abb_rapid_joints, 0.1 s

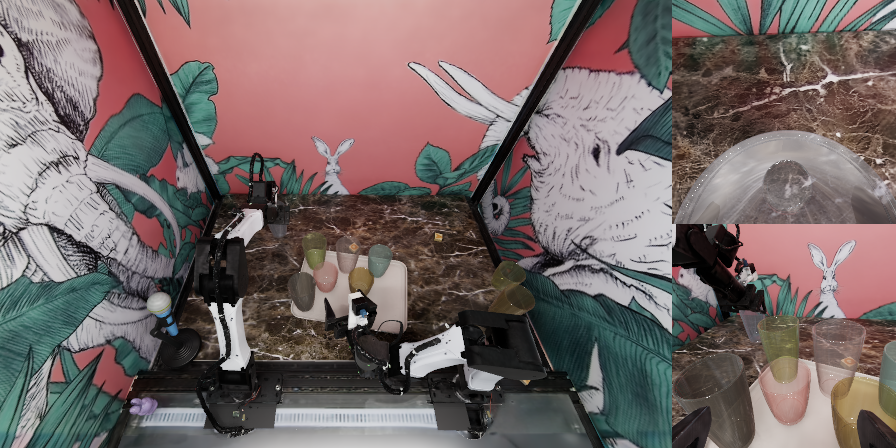R joints 85 97 33 59 65 11, 187 35 175, 95 32 -5, 32 -94 -11, 90. L joints -2 118 92 -22 -1 0, 548 282 111, 64 -3 -76, -4 -100 0, 81. Camera -127 64 882, 63 -1 -77, 0 -100 1
T_ROB_R: MoveAbsJ [84.8,96.5,32.9,59.1,64.8,10.8], vmax, fine, tool0;
T_ROB_R: g_MoveTo 89.7;
T_ROB_L: MoveAbsJ [-2.3,118.2,91.6,-22.3,-0.6,0.0], vmax, fine, tool0;
T_ROB_L: g_MoveTo 80.7;

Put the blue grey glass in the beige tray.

T_ROB_R: MoveAbsJ [84.9,88.8,30.6,36.1,68.3,21.6], vmax, fine, tool0;
T_ROB_R: g_MoveTo 90.6;
T_ROB_L: MoveAbsJ [-4.8,109.9,91.8,-29.7,-2.2,-1.7], vmax, fine, tool0;
T_ROB_L: g_MoveTo 74.7;
